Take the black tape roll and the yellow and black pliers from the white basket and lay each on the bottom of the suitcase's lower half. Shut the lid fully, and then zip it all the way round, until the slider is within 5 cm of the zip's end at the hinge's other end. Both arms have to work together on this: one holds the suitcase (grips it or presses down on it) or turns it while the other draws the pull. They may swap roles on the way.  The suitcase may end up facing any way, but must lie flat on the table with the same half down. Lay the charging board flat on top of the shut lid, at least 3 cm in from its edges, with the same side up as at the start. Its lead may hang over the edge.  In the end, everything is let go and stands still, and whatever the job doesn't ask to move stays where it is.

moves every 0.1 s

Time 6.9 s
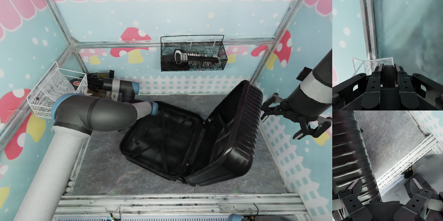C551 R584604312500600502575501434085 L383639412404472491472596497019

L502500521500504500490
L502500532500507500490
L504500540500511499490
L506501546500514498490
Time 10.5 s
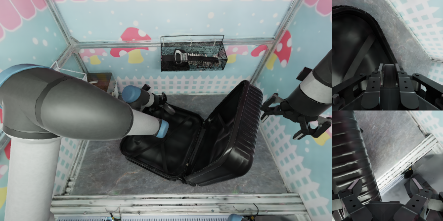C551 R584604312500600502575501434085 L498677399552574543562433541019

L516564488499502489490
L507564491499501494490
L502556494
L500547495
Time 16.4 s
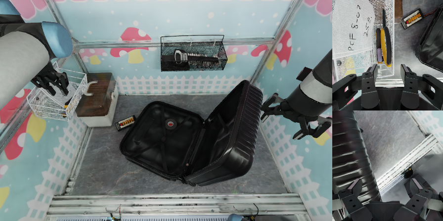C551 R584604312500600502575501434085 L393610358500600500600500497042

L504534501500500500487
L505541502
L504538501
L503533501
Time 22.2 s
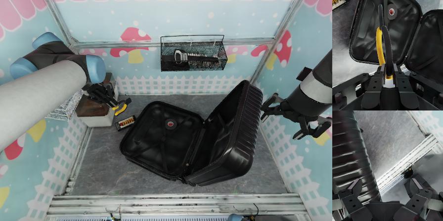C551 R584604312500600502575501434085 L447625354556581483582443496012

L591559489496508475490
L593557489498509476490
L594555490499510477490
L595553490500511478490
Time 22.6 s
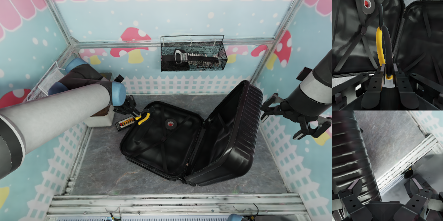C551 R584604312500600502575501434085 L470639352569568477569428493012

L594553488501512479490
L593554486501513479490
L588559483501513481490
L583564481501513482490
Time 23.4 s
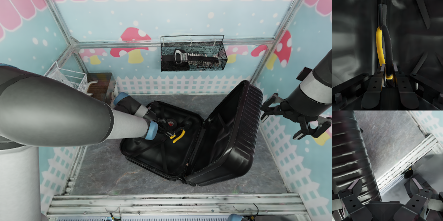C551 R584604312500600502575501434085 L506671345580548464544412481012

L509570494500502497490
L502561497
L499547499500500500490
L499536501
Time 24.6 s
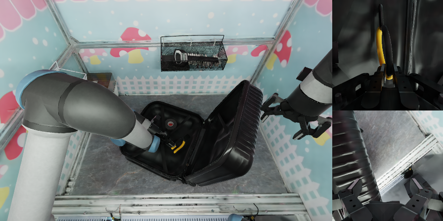C551 R584604312500600502575501434085 L507695343580547463543412481012

L500502502
L500500502
L500500502
L500500502
L500500502
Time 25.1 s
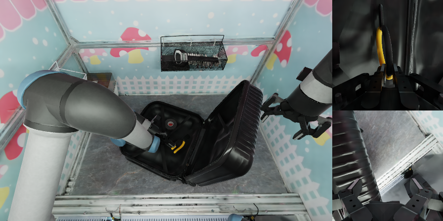C551 R584604312500600502575501434085 L508695344580547463543412481012

hold
hold
hold
hold
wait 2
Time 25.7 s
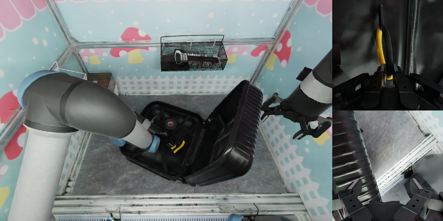C551 R584604312500600502575501434085 L507695344580547463543412481012

R500500500500499500460 L500499500500500500520
R500500500500498501460 L500499500500500500520
R501502501500492503460 L499497500500500500520
R501503501500486504490 L497496501500500500520
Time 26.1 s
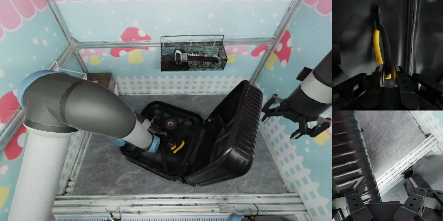C551 R584604312499600502577502436066 L507695344580547463543412481025

R502506503502476507460 L493487503500500500514
R502508504503467510460 L489479506
R503511506505458512460 L483461508501500500500
R503514507508450514460 L479446509502500501500
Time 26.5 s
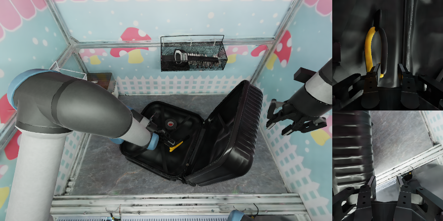C551 R585605313491600503590509458031 L505690345580547463543412481032

R504516508512445515463 L475427503507501503500
R504517508515443515476 L473414497511503505500
R505517508518443515491 L467410482523504511500
R504516507520444515495 L462411470532505516500
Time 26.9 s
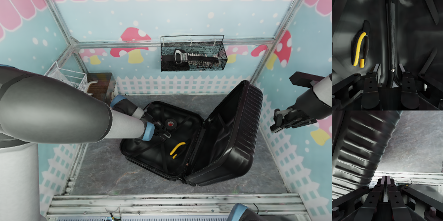C551 R586609315477597506597523505002 L499671345578553467546416472032

R504515506523446514500 L454425462544503521500
R504514506525448514500 L448438459553501524500
R504512506528450513500 L445446460557498523500
R505511506531452513499 L444449463558495521500
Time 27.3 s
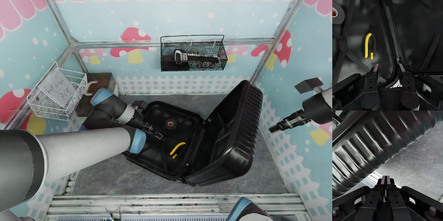C551 R587612316461592512581528551001 L487655336565575492558443442032

R505510507533456511499 L445446464555493517500
R505510507535459510499 L446443463552491513500
R503513508533465508499 L452445464545492509500
R502517509531470507499 L458449464539493505500
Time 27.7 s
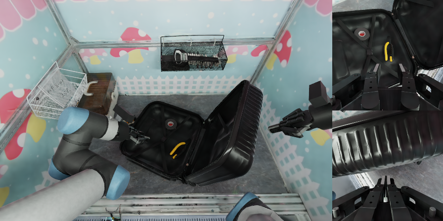C551 R588614318448583520556515582001 L475642327555578530567480429032

R499523509526477505499 L467457469531494502500
R496528508521482504499 L473464474526495500500
R493529506514489502499 L480473481519496499500
R491530505507495501499 L485480486515497499500
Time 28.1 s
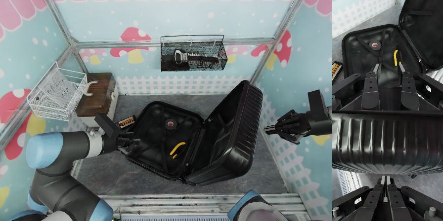C551 R587620320442577526541500591001 L468632321553569549570497429032

R493520502502499501499 L492489492508499499500
R496511501499501500499 L498497497503500500500
R497504500
R498501500
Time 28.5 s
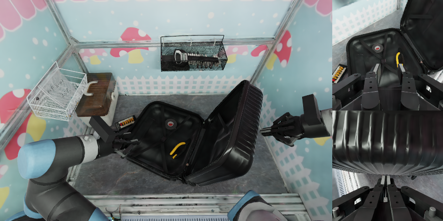C551 R586623321442577527541499591001 L467631320553567553571500429032

hold
hold
hold
hold
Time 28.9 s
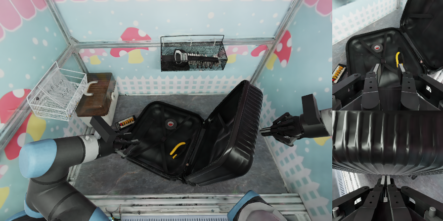C551 R586623321442577527541500591001 L467631320553567552571500429032

hold
hold
R493499502499500500523 L500500500500500500468
R486498505500500500523 L501500500500500500468
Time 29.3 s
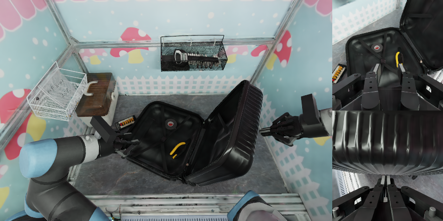C551 R585623321442577526541500591001 L467631320553567552570500429032

R480495508500500500523 L500500500500500500468
R476492510500500501523
R473487512500500501512 L500500500500500500480
R472483512 L500500500500500499495
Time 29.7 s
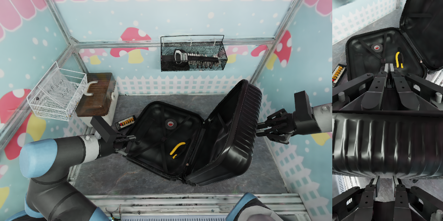C551 R580622323441577526541501591024 L467631320553567552570500429001

R463477517
R455471520
R438467526
R425463531
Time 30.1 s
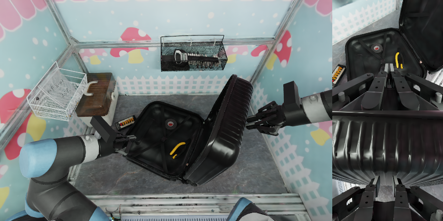C551 R570616328441577526541501591024 L467631320553567552570499429001

R414466535
R407469538
R405478539
R404485540
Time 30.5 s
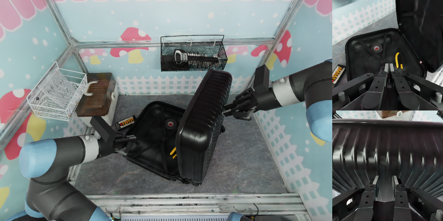C551 R549609337442577526541501591024 L467631320553567552570499429001

R405494540 L498502500
R407501540 L497502501
R408510540 L490510504
R410517540 L483517507
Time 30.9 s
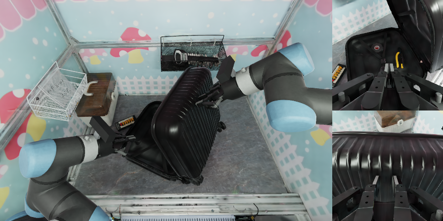C551 R527609346441577526541501591024 L466632320553567552570499429001

R412525539 L468534512
R415531538 L454549516
R421536535 L447565518
R427539533 L443575518
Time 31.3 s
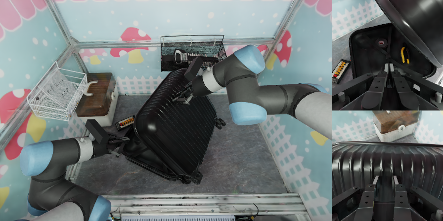C551 R507615356441577526541501591024 L457642324553567552570499429001

R446532526 L448582516
R463524520 L453585514
R492505509499500500500 L461586512
R517488500498499499500 L467586510
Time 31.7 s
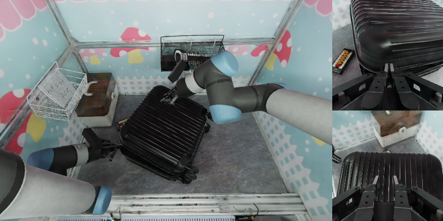C551 R497621360441577526541501591024 L445663328553567552570499429001

R541485495495497500500 L475580508
R558486492492494501500 L481575507
R572502494489492506500 L488563505
R582516497486490510500 L492553505
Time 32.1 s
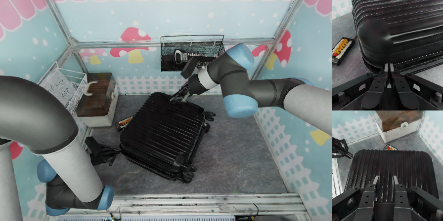C551 R509620359440578518537507593024 L440681329553567552570499429001

R585520509489493517500 L496539504
R586519520492496523500 L498529504
R584513535498501527500 L498517501
R582506547503505528500 L497508499
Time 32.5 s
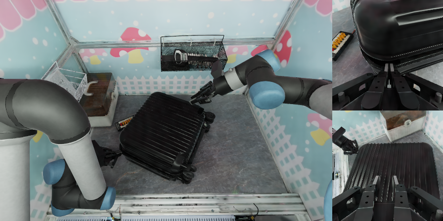C551 R529624363427568509531520593024 L439688330553567552570499429001

R577513552507506525500 L491502492
R572522553510506521500 L485498486
R564541546511504516500 L478494481501500502499
R557557538511502512500 L472492477502501502499
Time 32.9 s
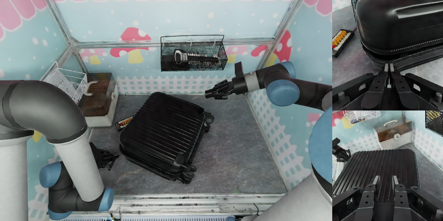C551 R546629375417553517531519593024 L436688327553567552570499429001

R547571527511499508500 L470484490505503509499
R540580518510497505500 L469477504508506515499
R533585510509496503500 L473468537515511528499
R528588503508495502500 L477461566520516538499
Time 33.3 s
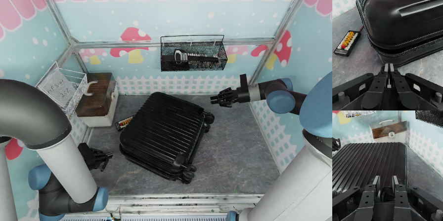C551 R556647380414547519528513595024 L429684328547570554566512426001

R523589497508494501500 L490453589523521544499
R519589493507494501500 L502447604524524547499
R515589490507494500500 L521442603519526541499
R513588487507493500500 L537439598514528534499
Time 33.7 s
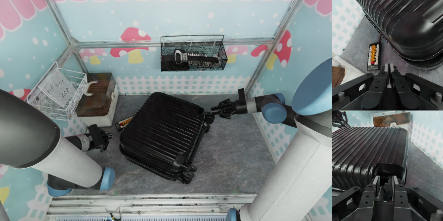C551 R561668379413545518523507597024 L428673350532573560541546422001

R509582487506494500500 L559440581504530521499
R507577486506494500500 L575442566495531510499
R500500500500500500500 L500500500500500500499
R500500500 L500500500500500500499
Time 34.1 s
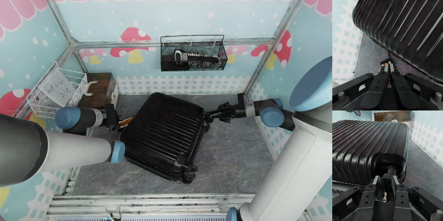C551 R562673379412545518522503597024 L440662366534577554518551416001

R500501499 L484510489502494499499
R500500499 L483509489503494500499
R501499498 L489505493502496500499
R501498498 L494503497
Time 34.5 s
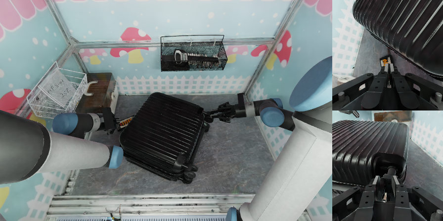C551 R562672379412545518522504597024 L437665363532576557522552418001

R501498498 L497501499
R501497498
R501497499
R501497499
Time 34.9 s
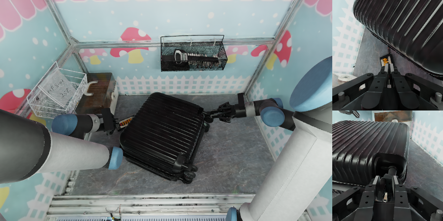C551 R562672379412545518522504597024 L436665363531576557523552418001

R501498500
R501498500
hold
R503491497502501500500 L503488500499501500499
R505484493503501500500 L505475501498502500499
R509480484503502499500 L518462503494505500499
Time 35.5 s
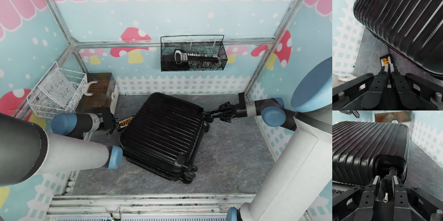C551 R562670378413545518522503597024 L436663363532576556523551417001

R511478475503502499500 L531452505490509500499
R512489462500502499500 L560459509482516500499
R513501452498502499500 L584467511475522500499
R509521453497501499500 L603483513471526501499
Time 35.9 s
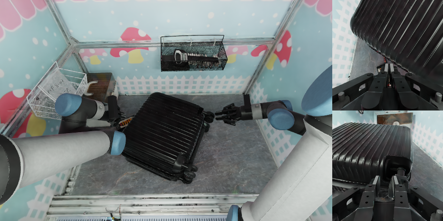C551 R565667370413546520524502597024 L448655365537583541513540409001

R506538456496500500500 L615495514470528502499
R501550469497498500500 L617499516473527505499
R498558480499497501500 L615500516476527508499
R496560495500496501500 L609496517481525510499
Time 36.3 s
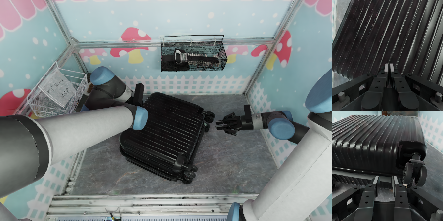C551 R566677362413546518523504597024 L475654369540591512490517402001

R495559506501496501500 L603493517484523511499
R495550519502496501500 L590495514487520510499
R494541528502496500500 L579498511489517509499
R493529534503496500500 L561511508492513507499
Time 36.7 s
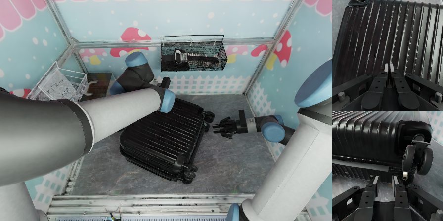C551 R565689365412546516519503598024 L497653373532594495473504404001

R493520537503497500500 L547522505494510506499
R493513536503497500500 L528529503497506503499
R493510534503498501500 L514532501498503502499
R495507527502498502500 L505527500
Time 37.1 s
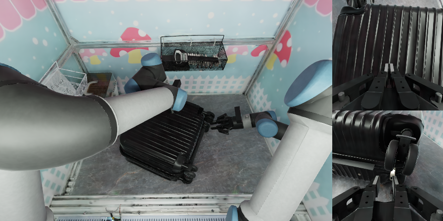C551 R564692374412545515517500599024 L505659374528595489467499406001

R496506521 L500521500500500500499
R498504511 L498513499
R499503504 L498506499
R499503501 L499503499
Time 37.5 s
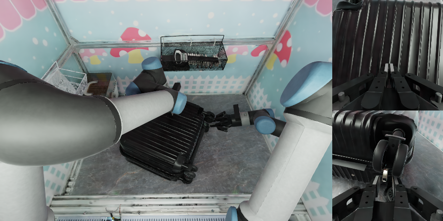C551 R563693377411544514516499599024 L505663374528595489467499406001

R499503499
R499503499
R499503499
R499503500
R499503500
R499502500
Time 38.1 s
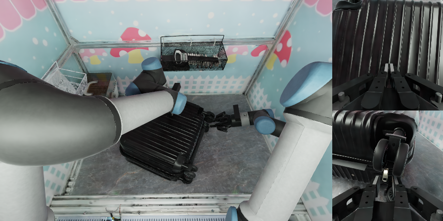C551 R563693377411544514516500599024 L505663374529595489467499406001

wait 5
L500501500
L500502500
L500503500
L500504500
L500506499
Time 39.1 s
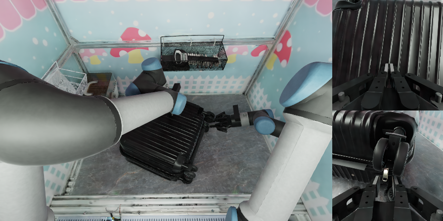C551 R563694377411544514516500599024 L505663374529595489467499406001

L500506499
L500505499
L500504499
L500504499
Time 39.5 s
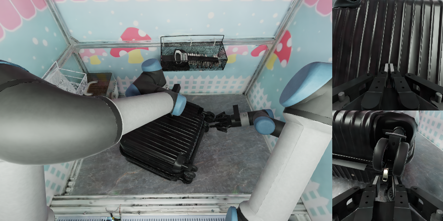C551 R563694377411544514516500599024 L505665374529595489467499406001

L501503500
L501503500
L501503500
L501503500
L501504499
L501504499
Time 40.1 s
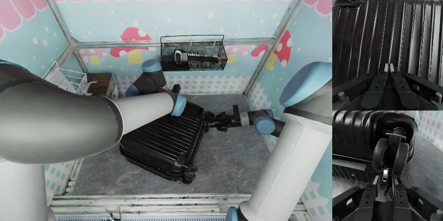C551 R563693377411544514516500599024 L505665374529595490467500406001

L501504499
L501504499
L502504499
R492503500501501504500 L501504499
R485505501502501509500 L501504499
R480507501502501510500 L501504499
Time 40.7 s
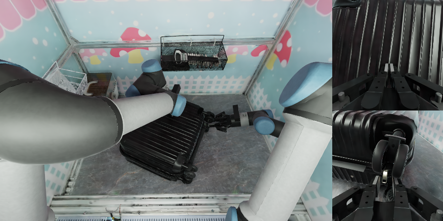C551 R562693378410541515516499599024 L505665374529595490467500406001

R478508501501500511500 L501505499
R482508501501500507500 L501505499
R486507500500500503500 L501505499
R492506500 L501505499
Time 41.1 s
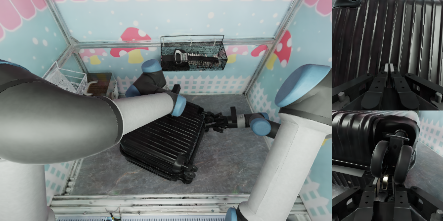C551 R558695378408536516516499599024 L505665374529595490467500406001

R495505500 L501505498
R496503499 L501505498
R497503499 L501504498
R497503498 L501504498
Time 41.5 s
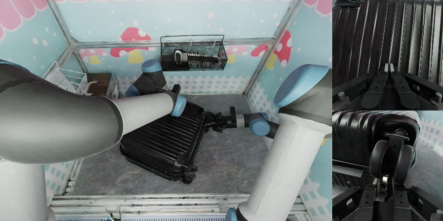C551 R557695378408536516516499599024 L505665374529595490467500405001

R497503498 L501504498
R497503498 L501504498
R497503498 L501504498
R497503498 L501504498
R497503498 L501503498
R497502498499500501486 L501503498
R498502498499500501486 L501503498
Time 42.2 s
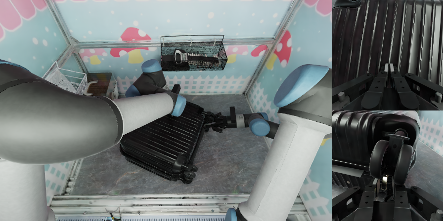C551 R557695378408536516516499599024 L505665374529595490467500405001

R498502498499500501486 L501503498
R498503498 L501503498
R498502498499500500495 L501503498
R498502499 L501503498
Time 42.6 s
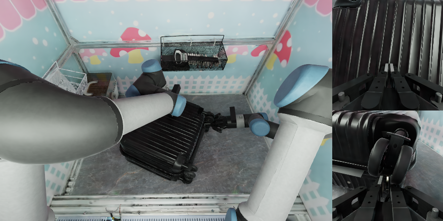C551 R557695378408536516517499599010 L505665374529595490467500405001

R498502499 L501503498
R498502499 L501504498
R498502498 L501504498
R498502498 L501504498
